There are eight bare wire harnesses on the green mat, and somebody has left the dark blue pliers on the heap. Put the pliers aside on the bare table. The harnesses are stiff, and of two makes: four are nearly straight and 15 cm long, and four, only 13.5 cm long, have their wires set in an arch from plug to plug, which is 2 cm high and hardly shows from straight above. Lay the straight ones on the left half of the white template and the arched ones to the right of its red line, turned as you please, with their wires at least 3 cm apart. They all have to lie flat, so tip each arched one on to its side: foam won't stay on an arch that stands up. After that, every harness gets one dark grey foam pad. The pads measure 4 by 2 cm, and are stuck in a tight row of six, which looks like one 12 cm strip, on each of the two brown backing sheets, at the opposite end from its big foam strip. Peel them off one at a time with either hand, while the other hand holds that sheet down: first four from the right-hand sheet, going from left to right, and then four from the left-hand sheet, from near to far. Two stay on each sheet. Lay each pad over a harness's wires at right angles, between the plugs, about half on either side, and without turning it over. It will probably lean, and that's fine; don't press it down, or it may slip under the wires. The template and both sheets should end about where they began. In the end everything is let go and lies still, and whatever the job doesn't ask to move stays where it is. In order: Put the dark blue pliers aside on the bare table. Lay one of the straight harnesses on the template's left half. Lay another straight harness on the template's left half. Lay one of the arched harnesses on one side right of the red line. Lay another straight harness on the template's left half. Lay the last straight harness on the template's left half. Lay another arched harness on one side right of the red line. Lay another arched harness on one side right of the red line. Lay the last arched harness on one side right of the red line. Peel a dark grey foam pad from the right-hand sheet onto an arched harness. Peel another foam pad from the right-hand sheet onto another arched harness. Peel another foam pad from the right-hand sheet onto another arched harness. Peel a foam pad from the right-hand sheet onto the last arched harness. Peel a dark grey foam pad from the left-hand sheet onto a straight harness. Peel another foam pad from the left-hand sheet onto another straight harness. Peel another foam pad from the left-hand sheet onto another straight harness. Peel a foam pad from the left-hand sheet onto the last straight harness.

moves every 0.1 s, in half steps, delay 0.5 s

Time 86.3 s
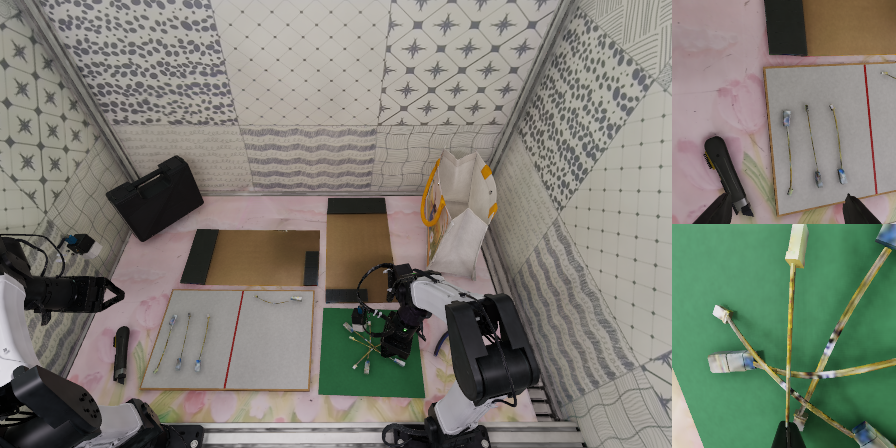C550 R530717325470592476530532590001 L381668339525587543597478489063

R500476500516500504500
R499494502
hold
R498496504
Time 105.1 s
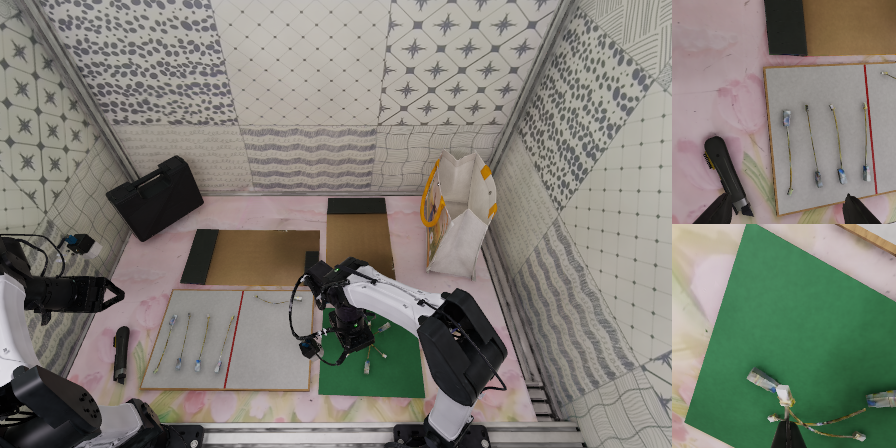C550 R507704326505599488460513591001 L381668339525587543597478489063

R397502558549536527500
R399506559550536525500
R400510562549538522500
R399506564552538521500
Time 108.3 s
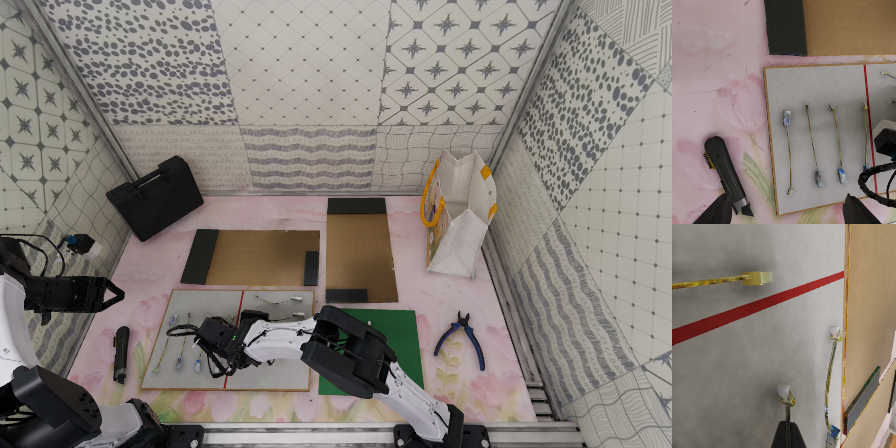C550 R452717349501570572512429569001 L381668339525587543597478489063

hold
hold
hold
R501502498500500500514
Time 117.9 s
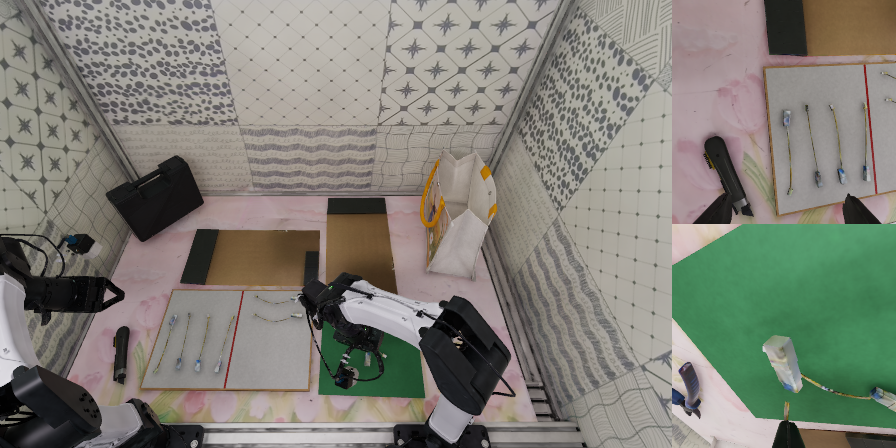C550 R520703329535593509413528541000 L381668339525587543597478489063

R501494503
R498494504
R498496504
R498498504
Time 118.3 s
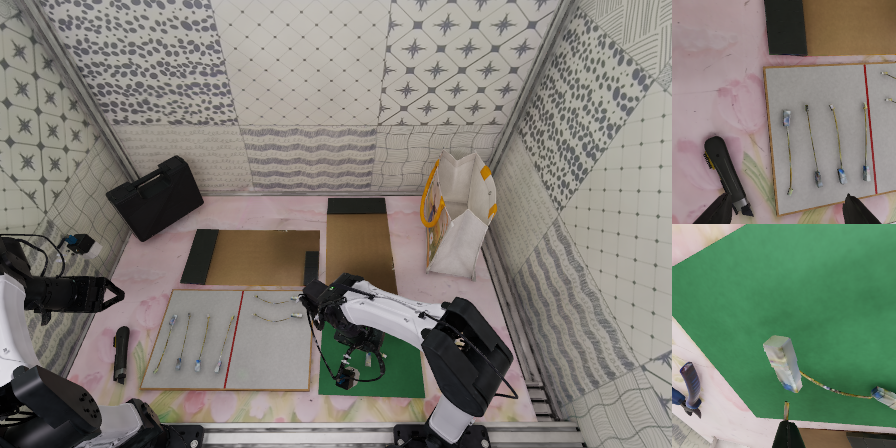C550 R521703328535593509413529541000 L381668339525587543597478489063

hold
hold
R476500504501512512500
R453502504499524524500
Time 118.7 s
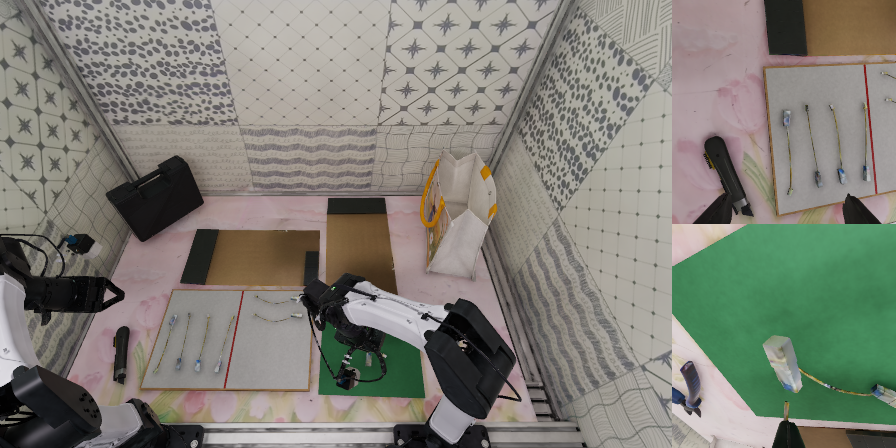C550 R521703328535593510413528541000 L381668339525587543597478489063

R431504504500534536500
R418506504501542543500
R414508502502544546500
R412508501504546547500
R409506504505548547500
R407506503507548548500
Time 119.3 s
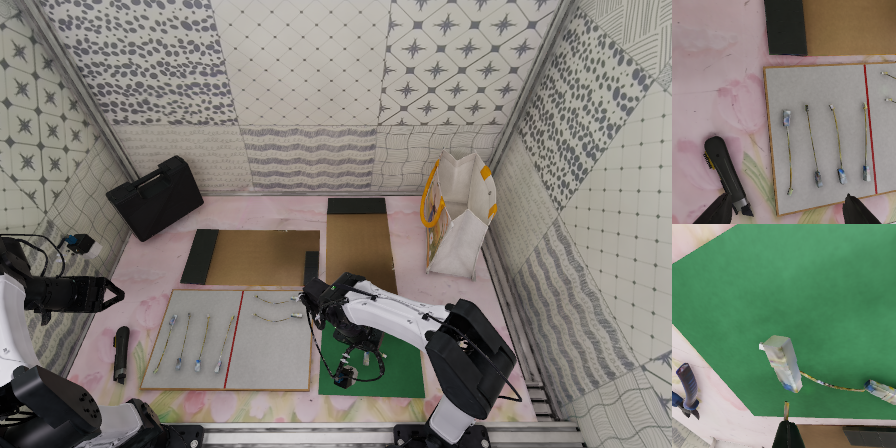C550 R519702329531595510414524544000 L381668339525587543597478489063

R406504500510548547500
R409504499513548546500
R410502502515548546500
R409500504515550546500
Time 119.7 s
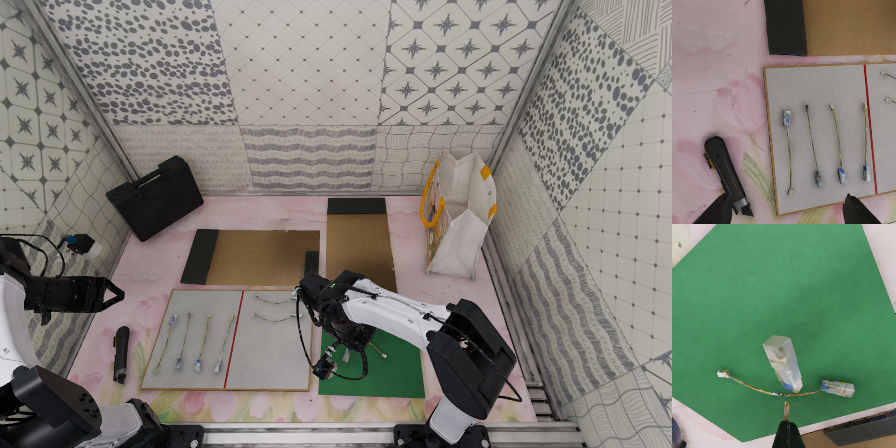C550 R508703330513599509422504563000 L381668339525587543597478489063

R409498508518550545500
R410496511522552545500
R412494515525552544500
R415494518526554542500
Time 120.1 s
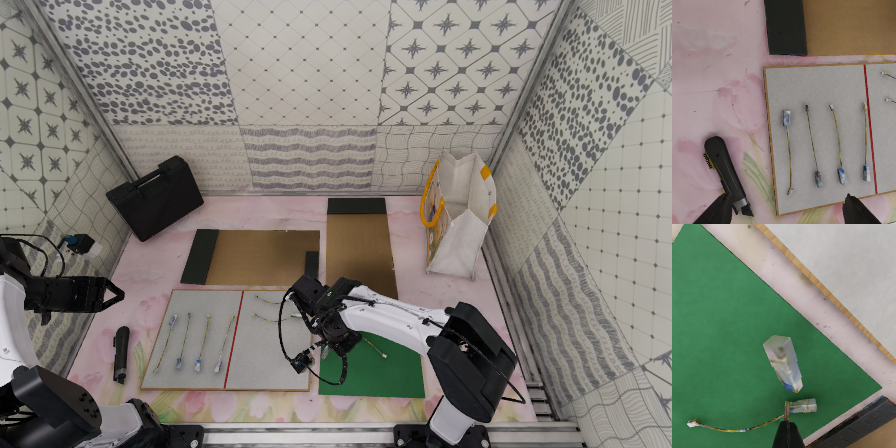C550 R498705330498599515437487577000 L381668339525587543597478489063

R415492523529554541500
R417494523530556539500
R420502521530556535500
R422504522530556533500
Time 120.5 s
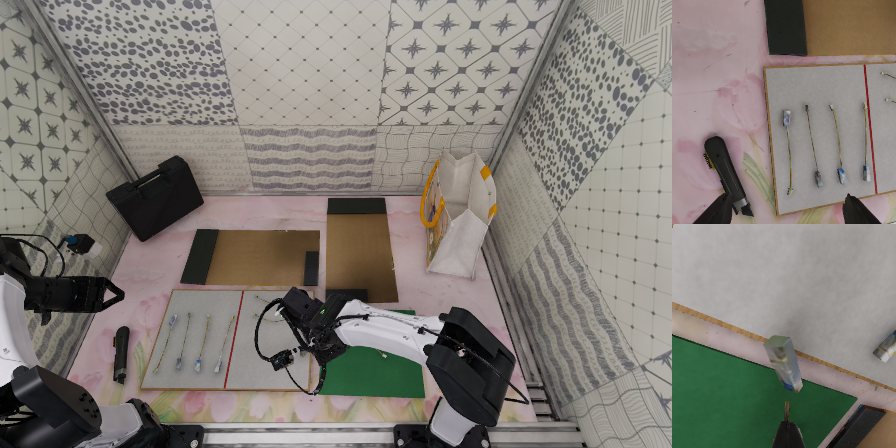C550 R488706329486596526457471585000 L381668339525587543597478489063

R420498525533558532500
R415488527536558536500
R414486529539558535500
R420492527539558533500
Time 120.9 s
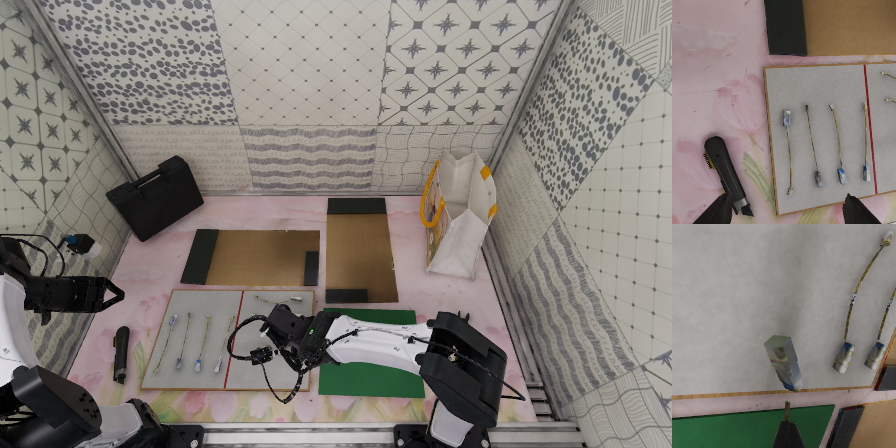C550 R478706330481588543481454587000 L381668339525587543597478489063

R434504525533548523500
R449516522526540515500
R467522517520530510500
R473524513515524505500
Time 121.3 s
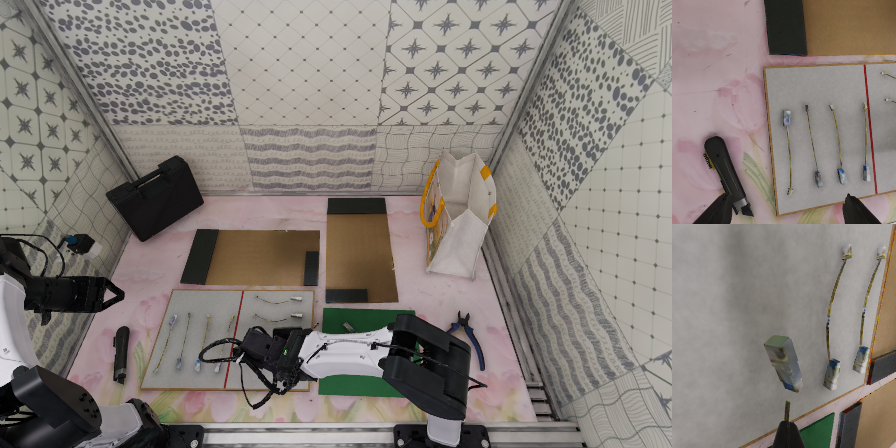C550 R468708331487579559504441580000 L381668339525587543597478489063

R480518508513516506500
R482518505509512504500
R483518503507508504500
R481518502505506503500
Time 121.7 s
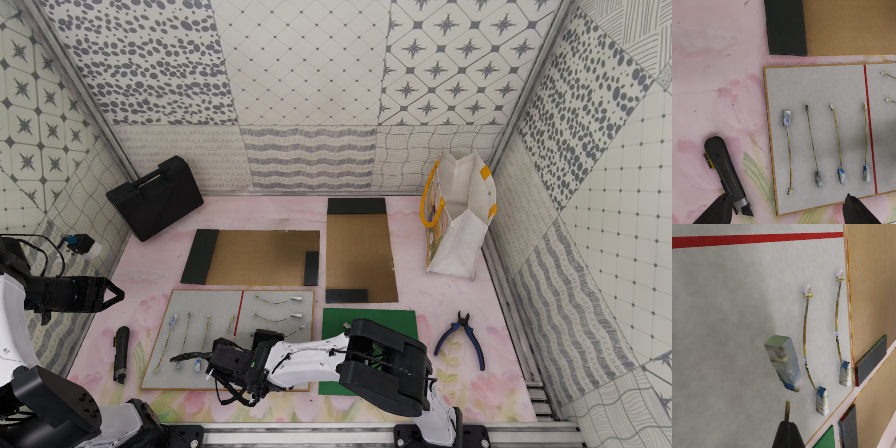C550 R460710334494570571521431570000 L381668339525587543597478489063

R482520500505504503500
R484522501504504502500
R484518501505504503500
R484518501504504504500
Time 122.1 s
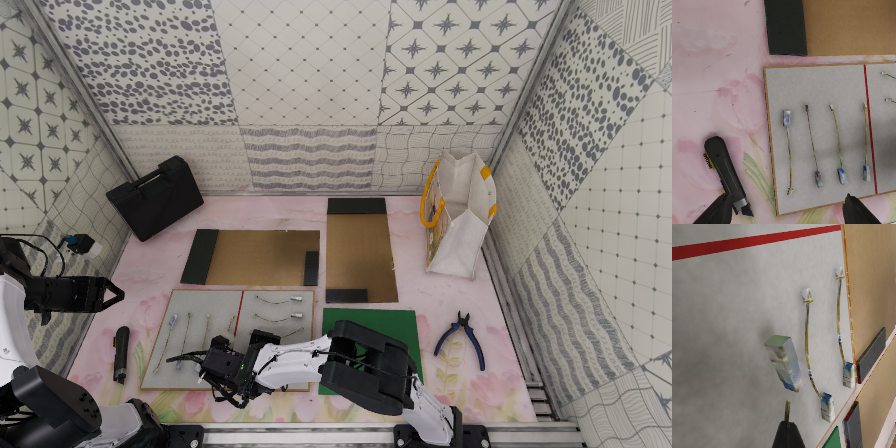C550 R459713335499568573524429567000 L381668339525587543597478489063

R485518499504504504500
R485514499504504504500
R485512499504504504500
R485510499504504504500
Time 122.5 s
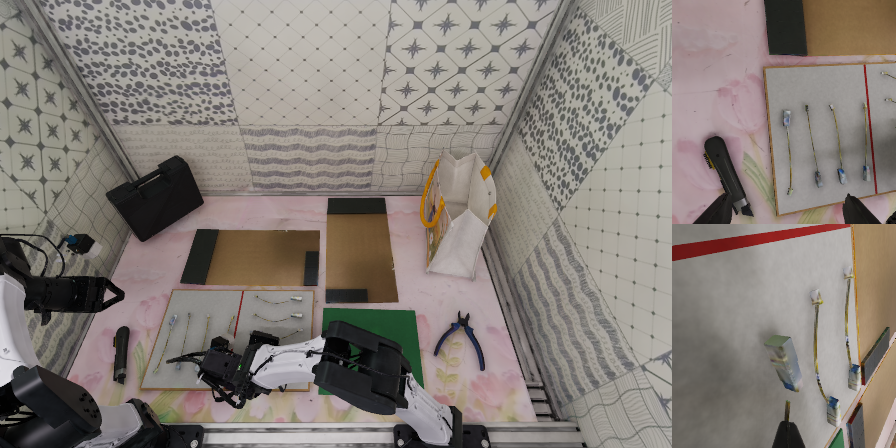C550 R458715335501568573522429566000 L381668339525587543597478489063

R485508499504504504500
R485508499504502504500
R485508499504502504500
R487508498504502506500
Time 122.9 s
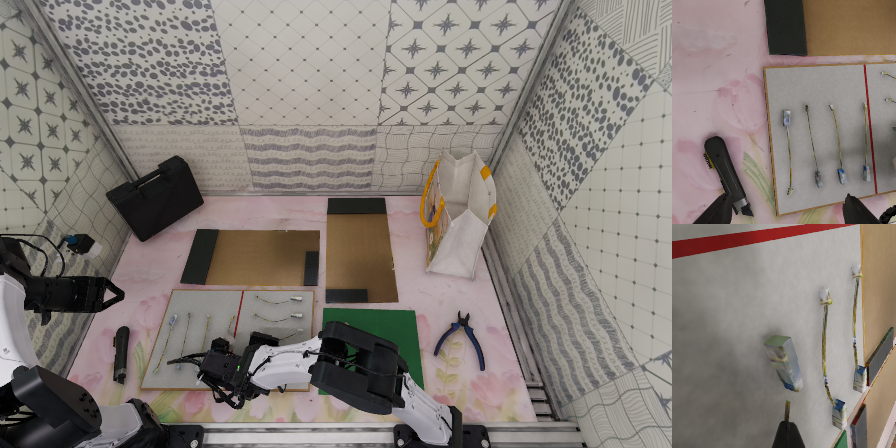C550 R459717335502568573522429567000 L381668339525587543597478489063

R488502501504502506500
R490498502504502506500
R494496504
R496498503
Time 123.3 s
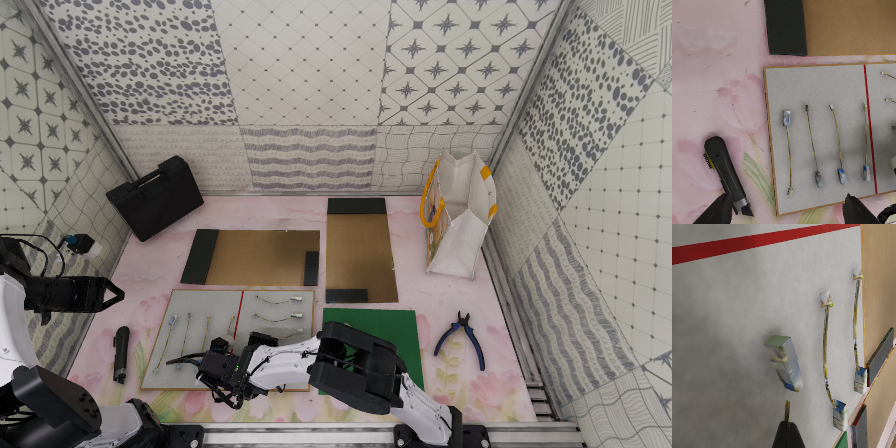C550 R458717335502568573522428566000 L381668339525587543597478489063

hold
hold
hold
hold
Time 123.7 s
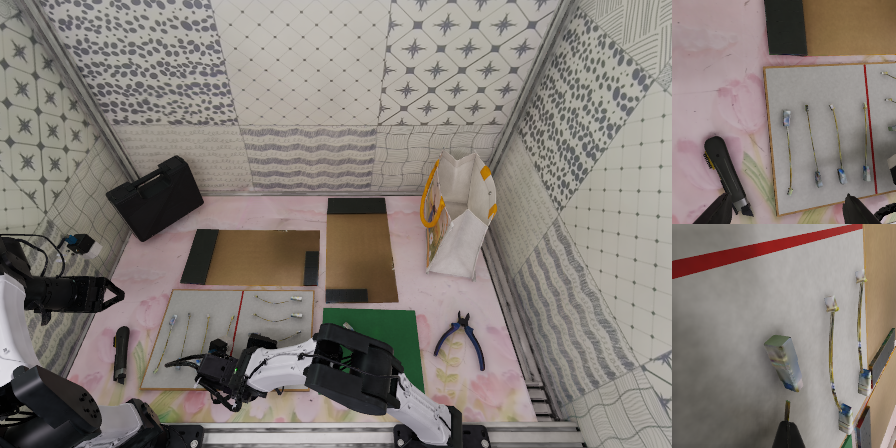C550 R457718335501567574524428565000 L381668339525587543597478489063

R501502498498500499514
R501502498498500499510
R503502499498500499506
R501502498
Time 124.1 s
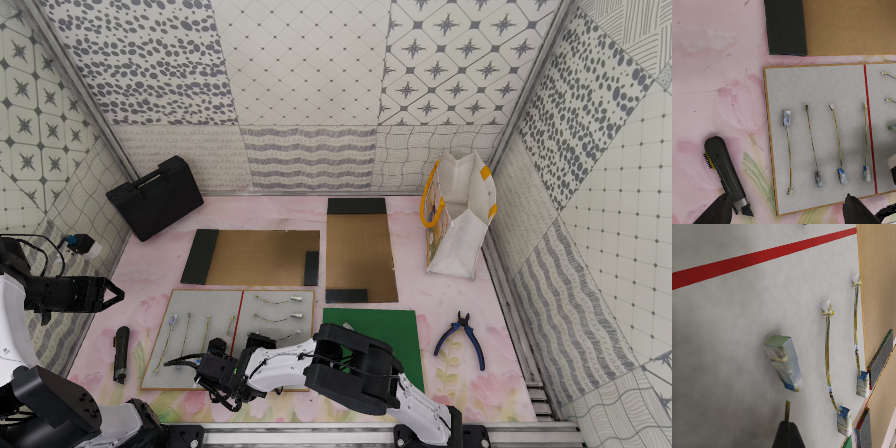C550 R456717335501567575525428564000 L381668339525587543597478489063

hold
hold
hold
R503500486
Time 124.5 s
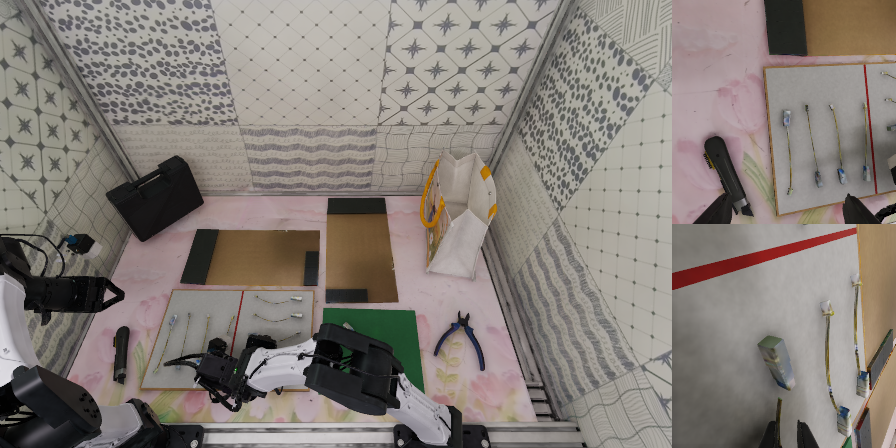C550 R456717335501567575525428564010 L381668339525587543597478489063

R503500472
R504474464
R510446462
R537418474497502501500
R564392487494504504500
R583400499482506509500
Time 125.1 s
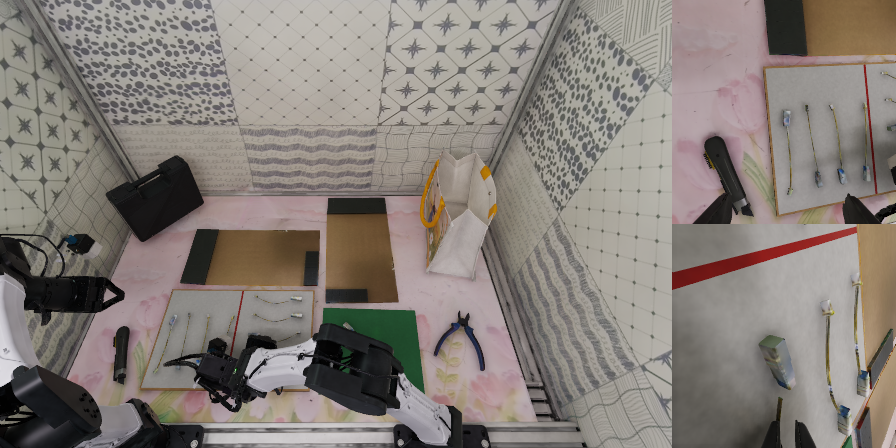C550 R456717334501567574525428565009 L381668339525587543597478489063

R593430506471508510500
R598476510458508508505
R598506513450508506505
R593514506445504508505
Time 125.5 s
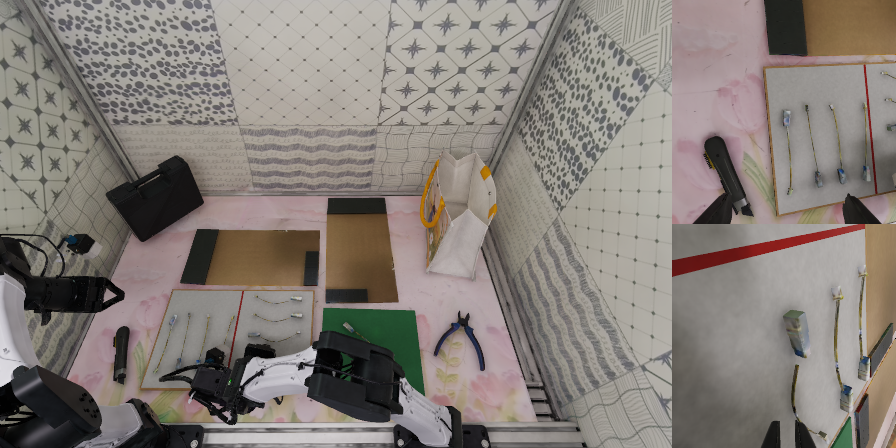C550 R459711328502568574523428566009 L381668339525587543597478489063

R585510500444502514500
R578504496444500519500
R577504494445498522500
R573506492444498523506
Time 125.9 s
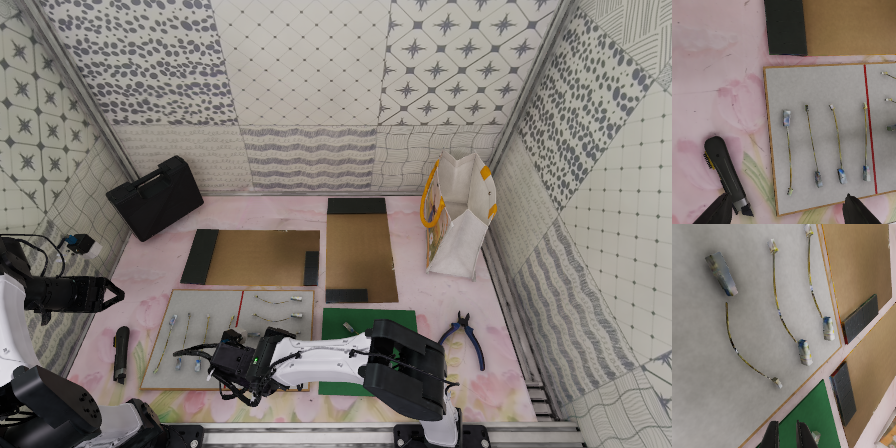C550 R473702331501577563532440573014 L381668339525587543597478489063

R573508487443496525506
R572506486445494526506
R571504484447494530500
R569502483448492532500
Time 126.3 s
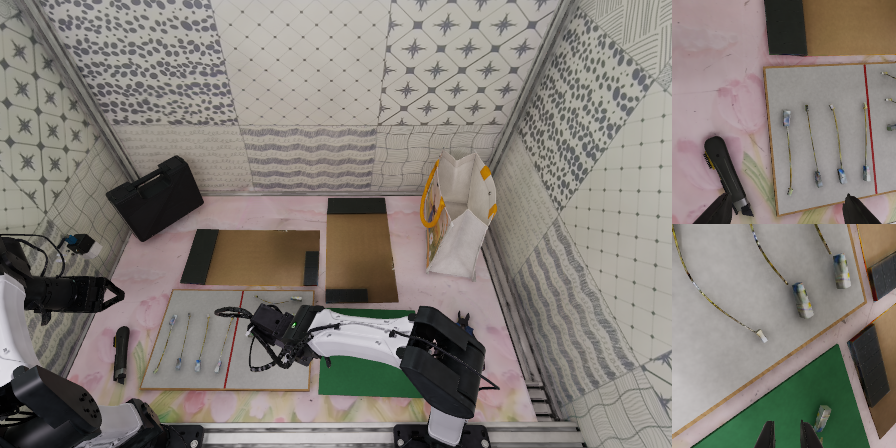C550 R487703335499591542542462583015 L381668339525587543597478489063

R566500479449492535500
R550498476456490534500
R535498470463488531500
R524500470466488528505
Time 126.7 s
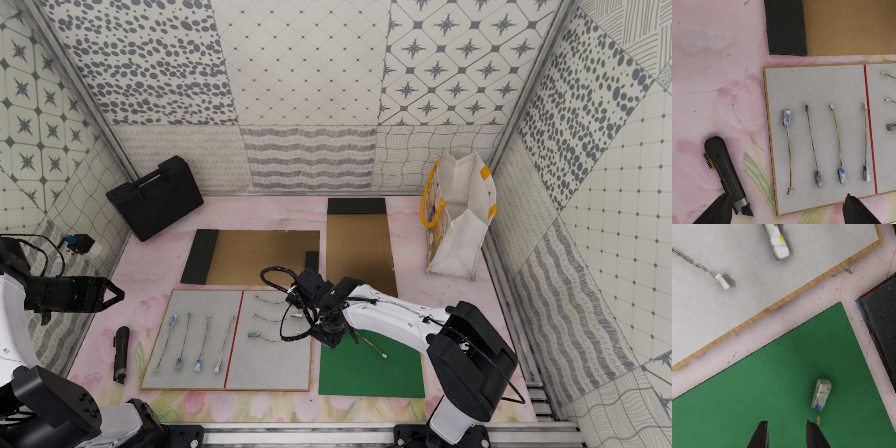C550 R501705338492598519551488585023 L381668339525587543597478489063

R523504471468488524505
R518510473470492521500
R511512479473492518500
R497502479483492516500
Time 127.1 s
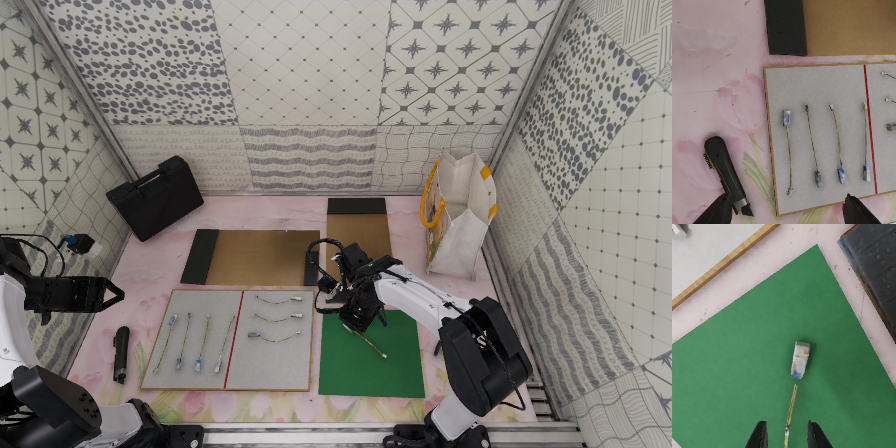C550 R513705341480598500555512582023 L381668339525587543597478489063

R495502482484494514500
R497500483487496513500
R501504485483496512500
R499506484486496511500
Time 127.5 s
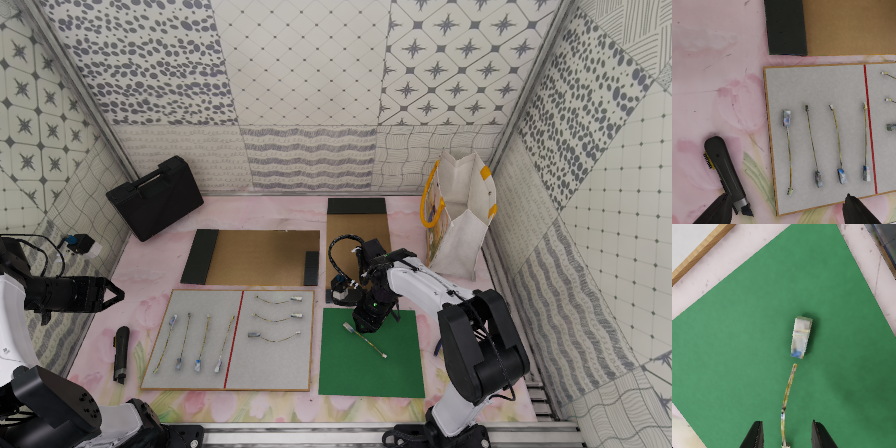C550 R517708339474596488554525581028 L381668339525587543597478489063

R497504483487496509500
R495502482488498510500
R495504482487498509500
R495500482488498510500
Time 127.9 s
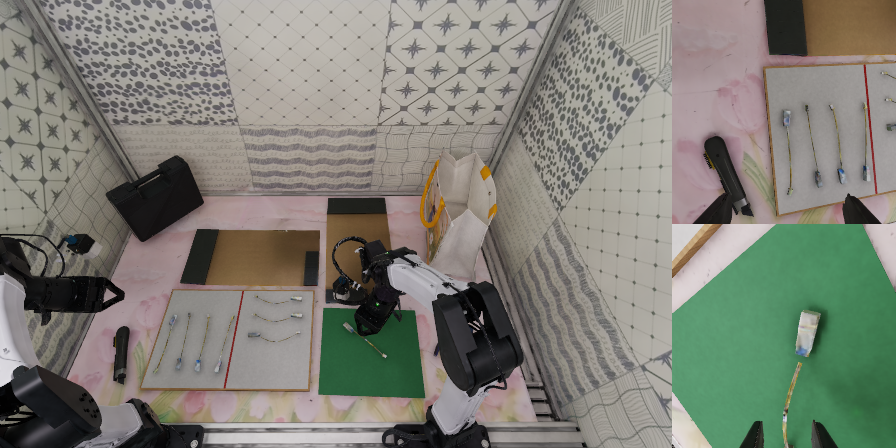C550 R518711338473594481552531579028 L381668339525587543597478489063

R495496484490498511500
R495490487493498510500
R495490487495498511500
R495490487495498511500
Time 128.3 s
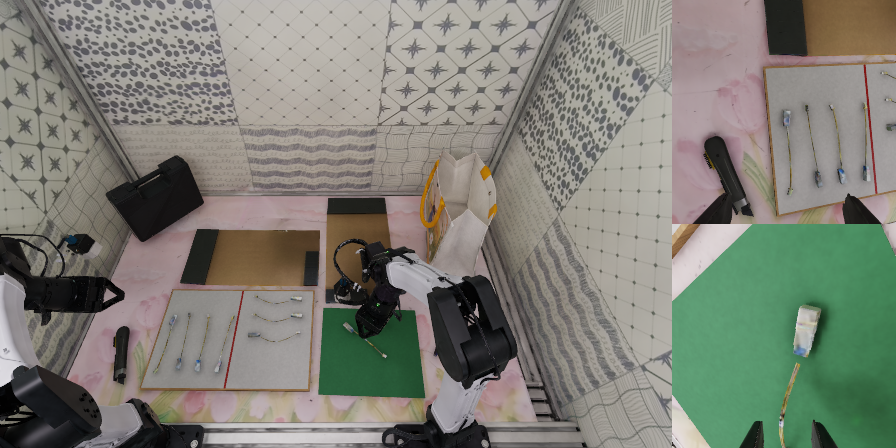C550 R518713338474594477552534578028 L381668339525587543597478489063

R495490487495498511500
R495490487494498508500
R496492489495498506500
R497494492
R499496497
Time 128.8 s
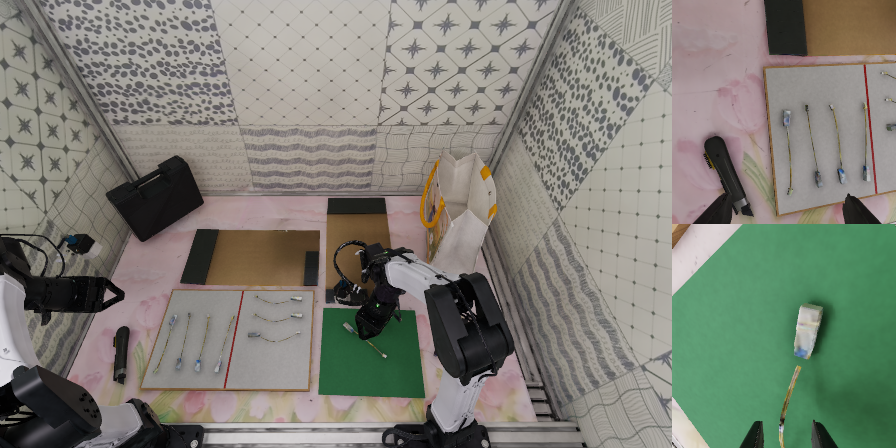C550 R518714337473593476552535578028 L381668339525587543597478489063

hold
hold
hold
R503506499499500497500
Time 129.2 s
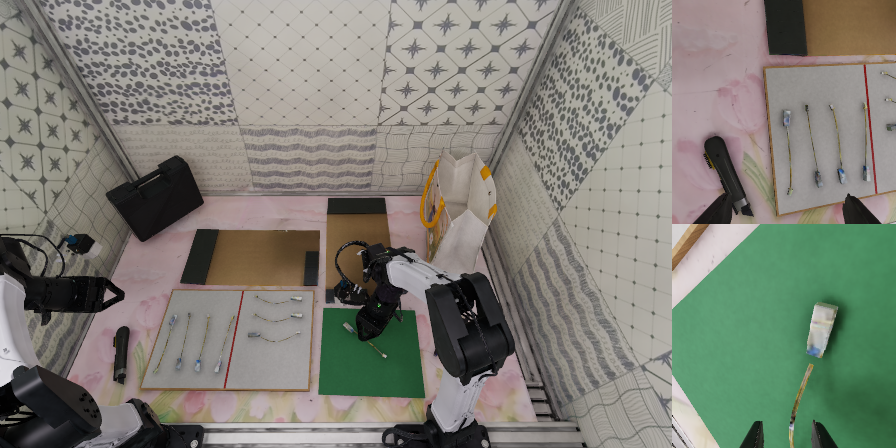C550 R518713336471592473550539577028 L381668339525587543597478489063

R504514497495500497500
R505522494491500496500
R506530492487500494500
R507534490486498493500
R507534490486498493500
R507524495489498495472
R505516498494500495472
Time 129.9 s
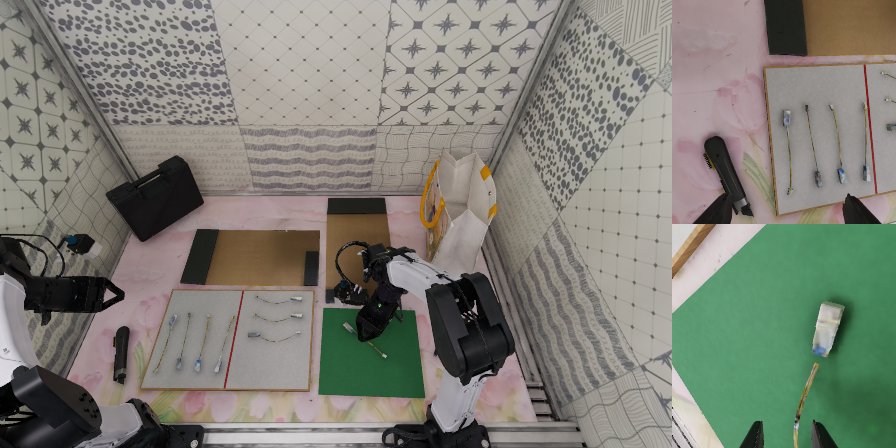C550 R518713335470591472550540577028 L381668339525587543597478489063

R504508502497500496490
R502508501
R502508501
R502508501
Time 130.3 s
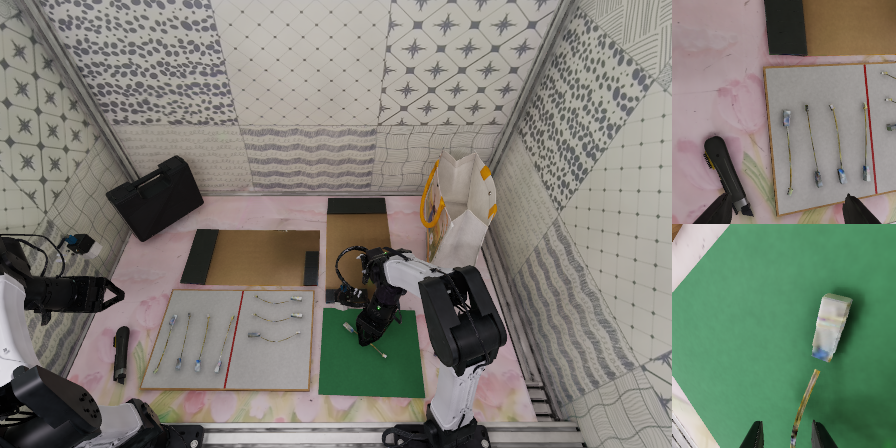C550 R518717334472590466550544574010 L381668339525587543597478489063

R502486501506500501500
R503462504518500504500
R501434503531498509500
R501412503541498512500
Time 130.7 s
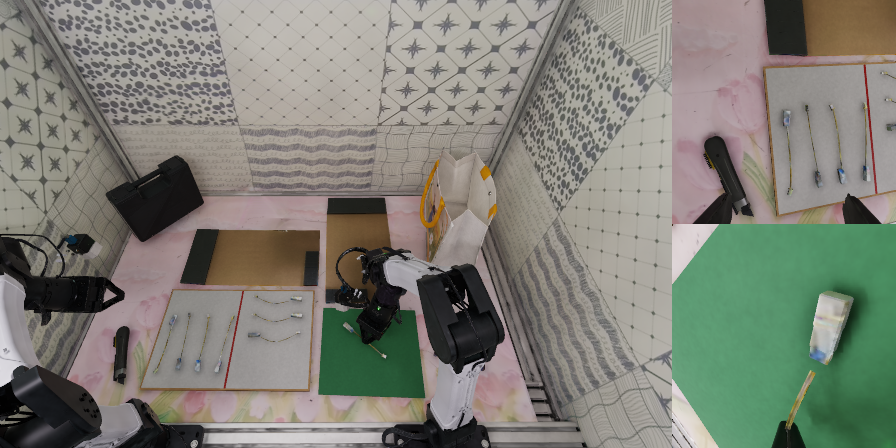C550 R519717334472590465550544574001 L381668339525587543597478489063

R482424496546494503500
R464450487545490491500
R444484477541488480500
R437502482542490474500
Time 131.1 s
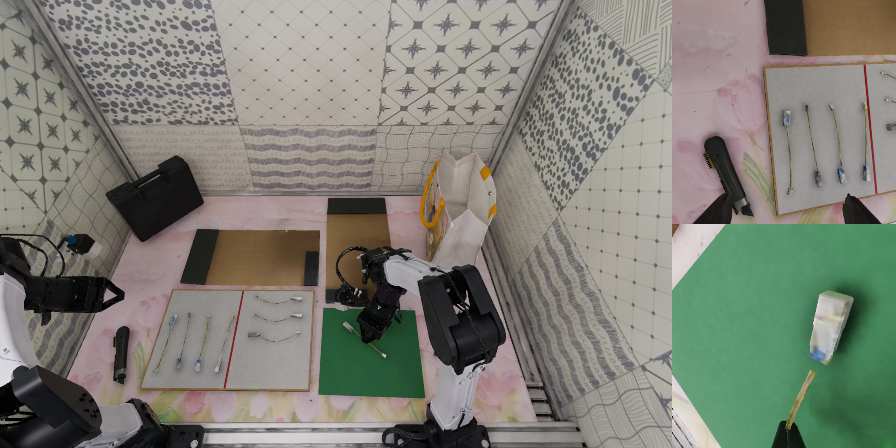C550 R518714334471591470550542576001 L381668339525587543597478489063

R436508495546494471500
R436508504551496474500
R436504508554498476500
R434504512555498478500
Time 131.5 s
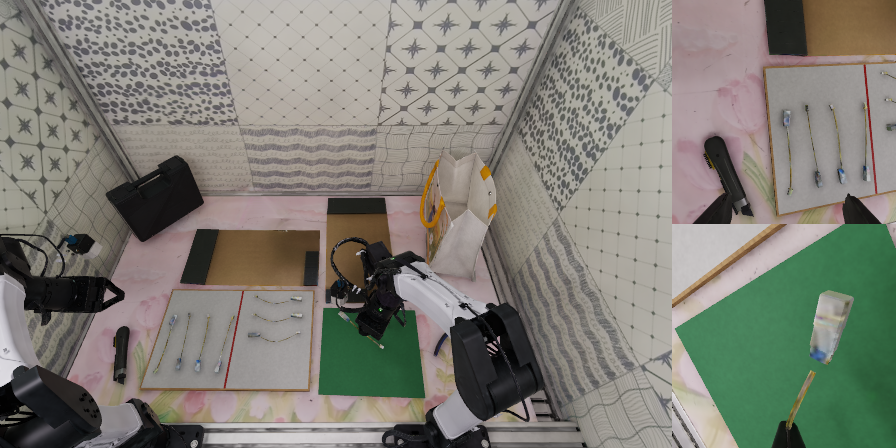C550 R514703332470594487544526586001 L381668339525587543597478489063

R431504513556498481500
R425498516559496485500
R420492518561494490500
R415488518562494493500
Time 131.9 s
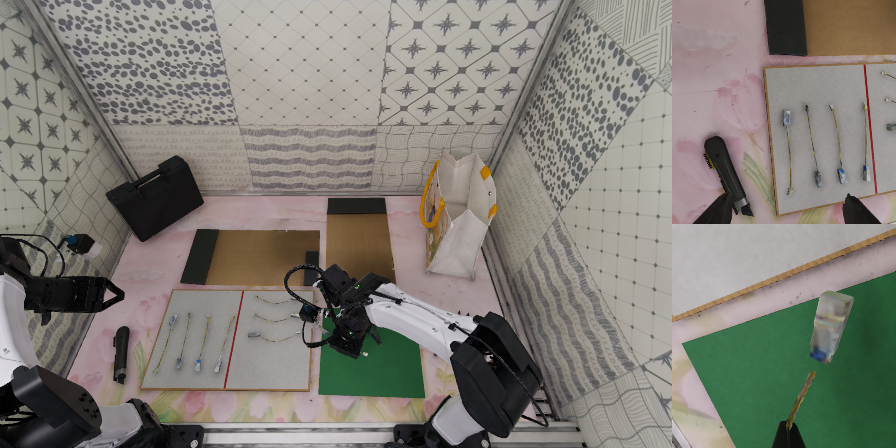C550 R502704325486599504532501595001 L381668339525587543597478489063

R416486516563492495500
R415486514563492498500
R416484512564490501500
R414482511564488503500
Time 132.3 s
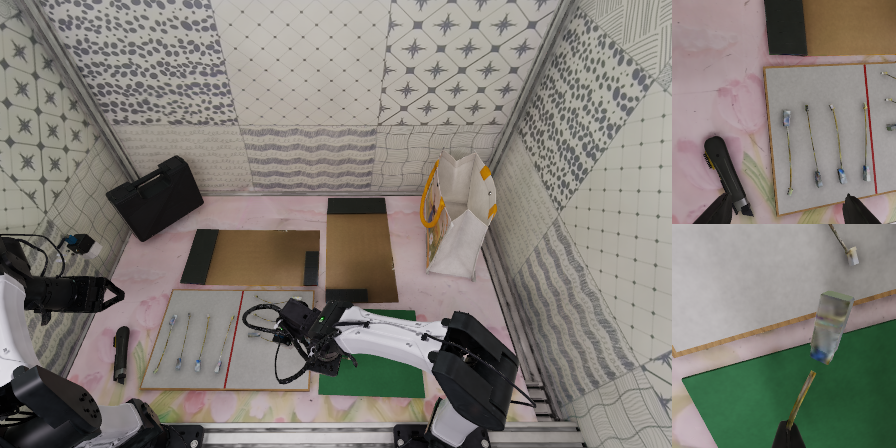C550 R492707321498597524520477595001 L381668339525587543597478489063

R412486510563488504500
R412486510560488505500
R434484512547492508500
R447490516537496507500
